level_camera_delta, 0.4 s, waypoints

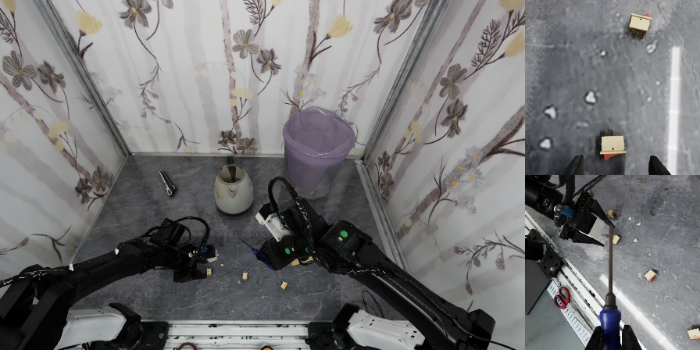R 13 624 264, -65 75 12, 66 47 58, 14. L -177 817 297, 58 81 6, 13 -2 -99, 43. Camera 864, 2 76 65, 100 -2 0

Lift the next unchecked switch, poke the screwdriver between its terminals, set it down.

R500500500500500500486 L505520504500496503501
